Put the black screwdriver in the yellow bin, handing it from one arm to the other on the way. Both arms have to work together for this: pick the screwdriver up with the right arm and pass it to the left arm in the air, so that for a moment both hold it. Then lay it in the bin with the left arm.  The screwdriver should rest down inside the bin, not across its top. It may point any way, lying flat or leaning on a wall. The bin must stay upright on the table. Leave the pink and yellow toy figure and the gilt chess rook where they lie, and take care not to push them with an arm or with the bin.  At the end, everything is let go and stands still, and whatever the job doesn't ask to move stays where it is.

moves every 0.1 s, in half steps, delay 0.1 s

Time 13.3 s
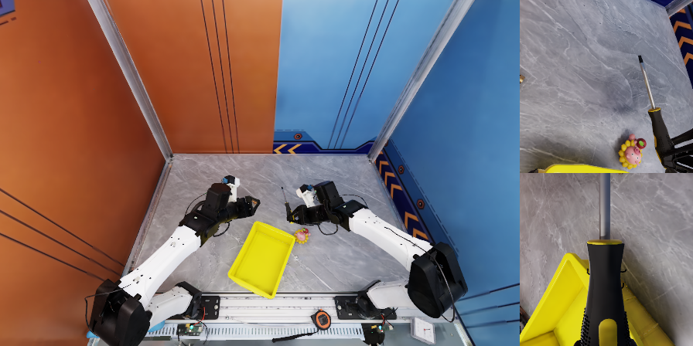C550 R526688346429566522570567523024 L492672355560556557576438480072

R431412495510524564490 L607472489471530442500
R448418506514522553490 L599470499480528447500
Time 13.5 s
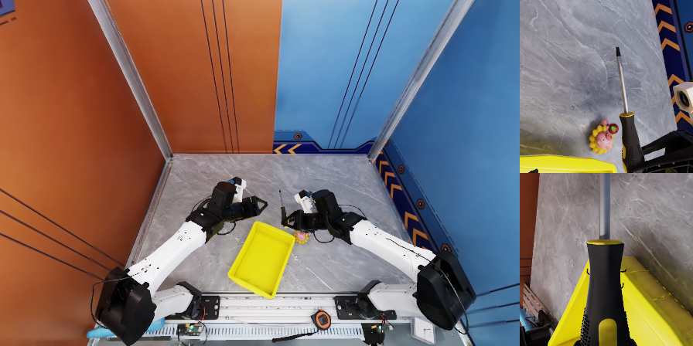C550 R520687342422558525562577516024 L500674353571553546566427484072

R468422518517516539490 L588474510491520462500
R481426521519512529490 L582482516499514474500
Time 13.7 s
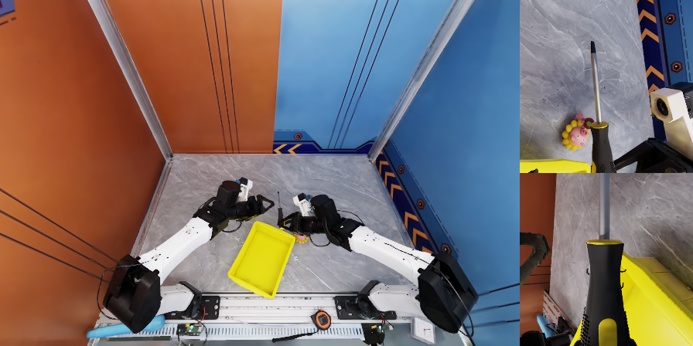C550 R517686341419551528556582512024 L506675354578548539557419486072

R488430519521506523490 L568482518505508482500
R492436514521502519490 L557476520509504486500
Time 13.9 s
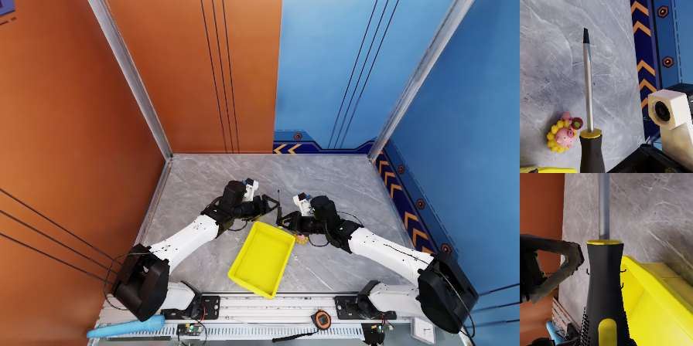C550 R516685342418548531554584510024 L512677354582546535553416487072

R492442510520500516490 L540470519511502489500
R495446509520500514490 L531472520510500491500
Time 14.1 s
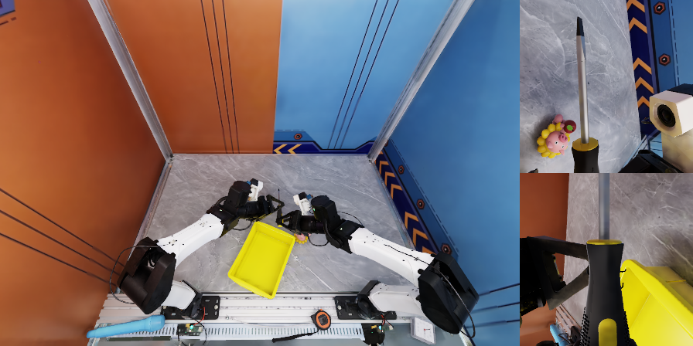C550 R515684343418547532552585510024 L516678355583545534551415486072

R495452507517500513490 L520474516508500495500
R495468507512500509490 L515476512507500494500
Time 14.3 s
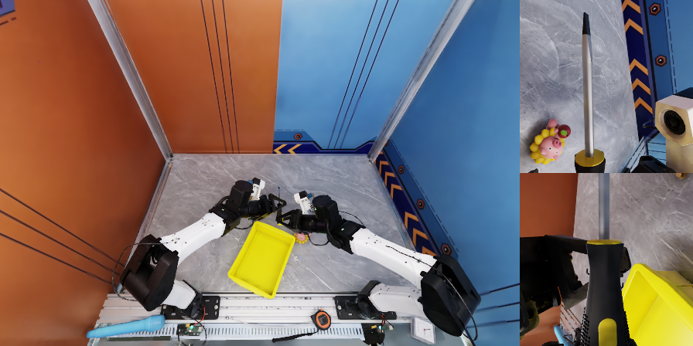C550 R515680343416543534550586514024 L517677356583543534550415485072

R496486505507500505490 L511476511506500496500
L512478509506500496500
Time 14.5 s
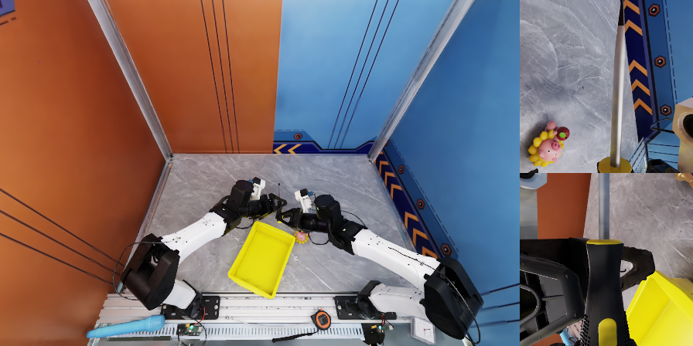C550 R515677344415539535547587517023 L517677356584543534550415485072

L510478508506500496500
R502506501 L510482508506500496500
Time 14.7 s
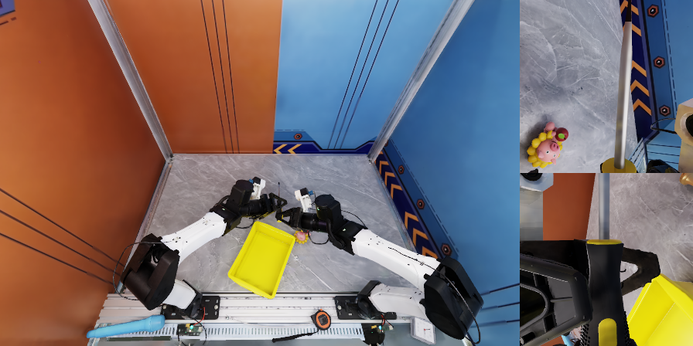C550 R515677344415538536546587518023 L518677356584543534550415485072

R502506501 L508484507505500498500
R501506498 L505488504
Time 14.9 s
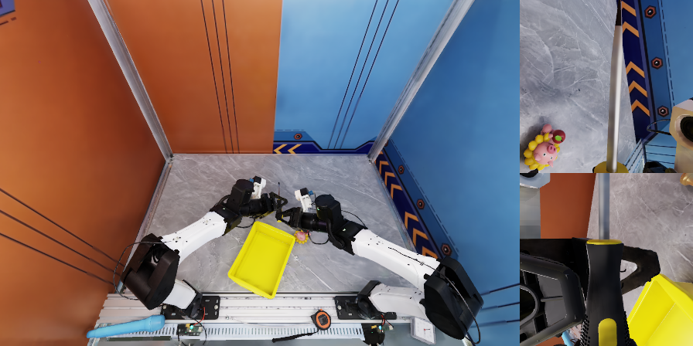C550 R515677344415538536546587518023 L518675357584542535549414484072

R501506498 L503494503
R501506498
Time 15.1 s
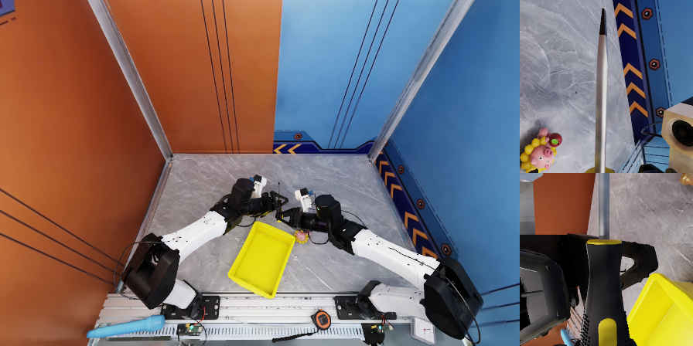C550 R515677344415538536546587518023 L519674357584541535549414483072

R502504501
hold
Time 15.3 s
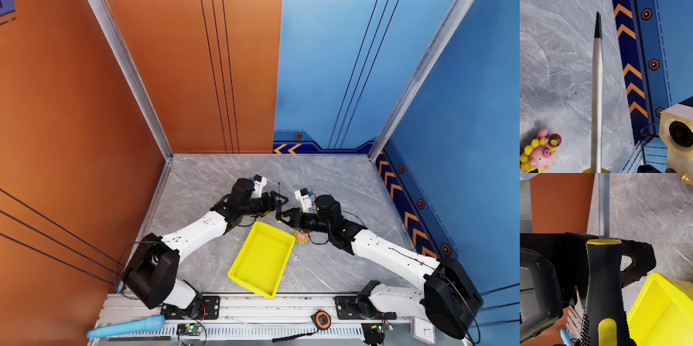C550 R515677344415538536546587518023 L519674357584541535549414483072

hold
L500500500500500500460
L500500500500500500460
